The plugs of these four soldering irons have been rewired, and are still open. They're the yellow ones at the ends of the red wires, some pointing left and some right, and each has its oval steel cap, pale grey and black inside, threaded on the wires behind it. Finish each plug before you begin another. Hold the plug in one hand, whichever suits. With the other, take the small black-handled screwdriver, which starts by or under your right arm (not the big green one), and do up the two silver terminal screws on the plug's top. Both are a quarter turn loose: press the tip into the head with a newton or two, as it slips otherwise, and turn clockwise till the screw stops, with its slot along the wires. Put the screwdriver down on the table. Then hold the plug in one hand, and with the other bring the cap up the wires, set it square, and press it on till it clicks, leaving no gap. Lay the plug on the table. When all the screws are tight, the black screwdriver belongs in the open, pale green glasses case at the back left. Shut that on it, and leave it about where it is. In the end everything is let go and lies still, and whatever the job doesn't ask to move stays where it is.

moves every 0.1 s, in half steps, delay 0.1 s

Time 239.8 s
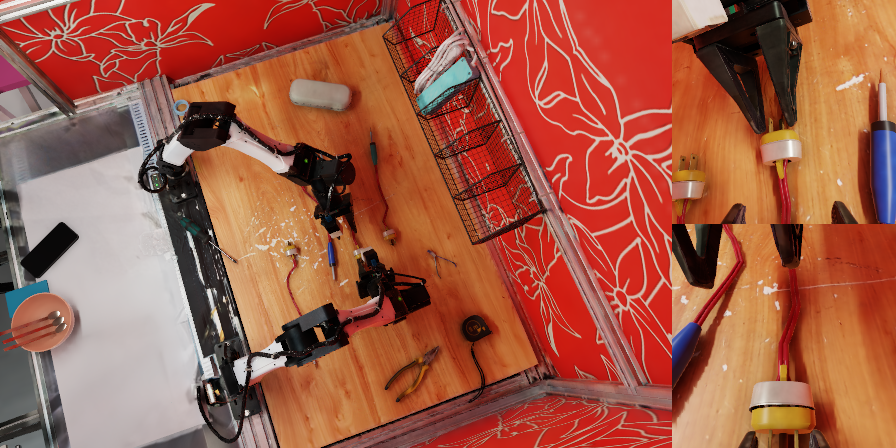C575 R525847322465549580592501540027 L512830334544558432410533471043

L479432543
R503496492498500499505 L476442540
R506490487498500499505 L475454534
R509470475498500499508 L480468523
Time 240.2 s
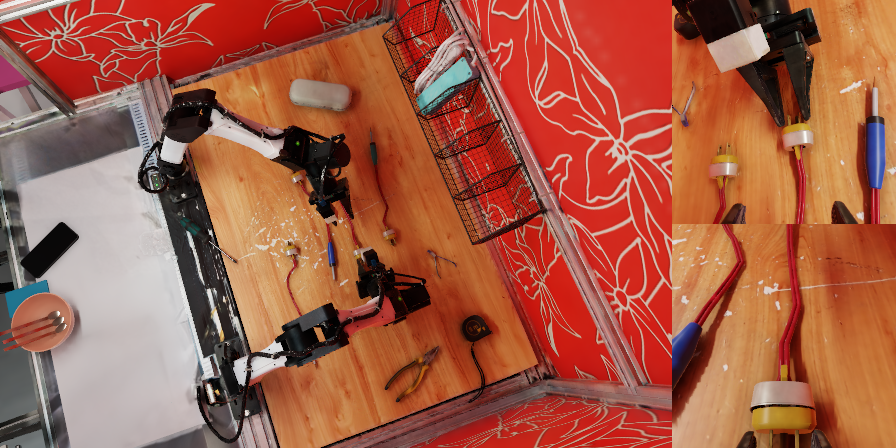C575 R525846322465549580592501540031 L509819340545557432411535470043

R516452465498500499506 L486474517
R516436458498500499508 L494482508
R514426454498500499506 L501486506
R505426456498498499507 L507486504
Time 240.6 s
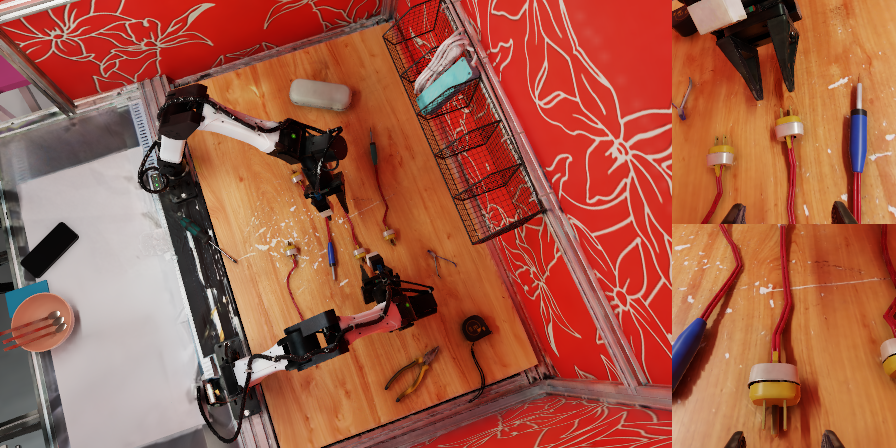C575 R529841317466549580592501539040 L506818342543559432410532471043

R500424460 L508484503
R495434471 L509484504
R493444478 L509484504
R490458486 L509484504
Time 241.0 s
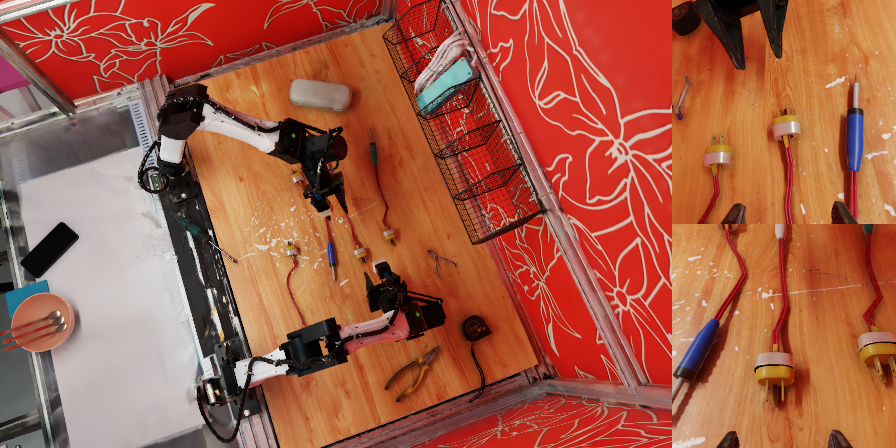C575 R531834312466548580592502538045 L506818342543559432410532471043

R491468492 L508488503
R494472494 L504494501
R496474495499498494500
R498474496499500494500
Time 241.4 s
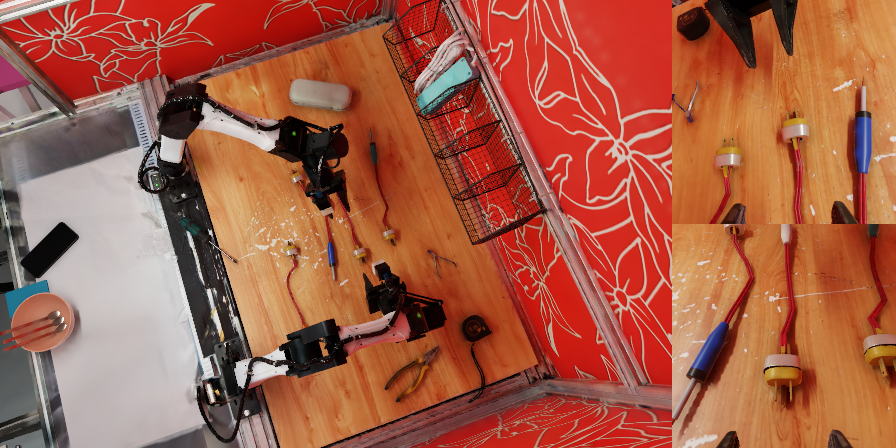C575 R530833311464548580592503539045 L507816342544558431410534471043

R498474496499500494500
R498476496499500494500
R498484496
R499496497
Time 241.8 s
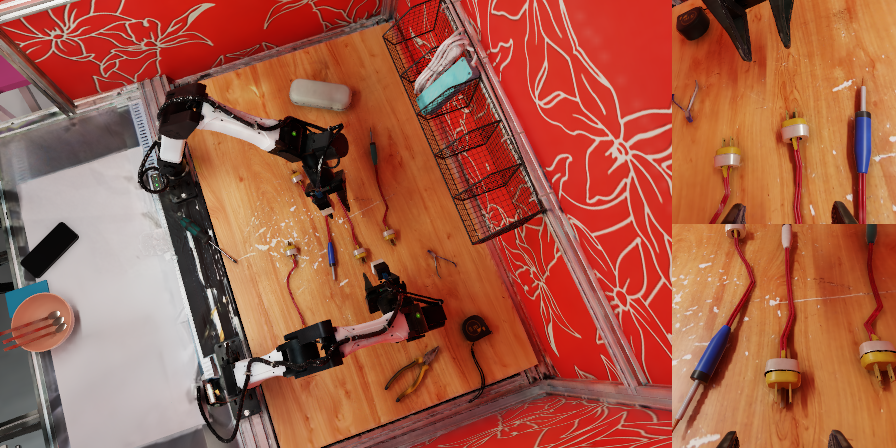C575 R530829311465549580592501540045 L507816342544558431410533471043

R498504499
R500506500
R500506500
R500506500
R500504500
R500506500
R500504500
R500504500
R500504500
R500504500
R500504500
R500504500
R500504500
R500504500
R500504500
R500504500
hold
hold
R500504500
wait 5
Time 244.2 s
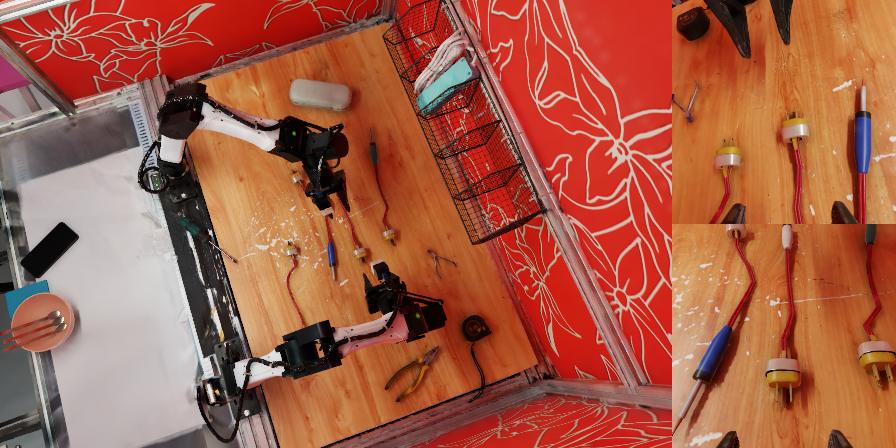C575 R530829311465550580592501540045 L507816342544558431410533471043

hold
hold
hold
hold
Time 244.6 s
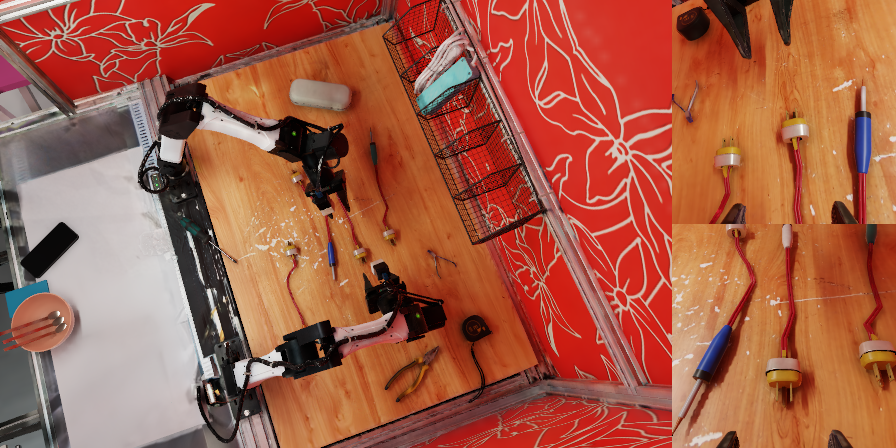C575 R530829311465550579592501540045 L507816342544558431410533471043

done
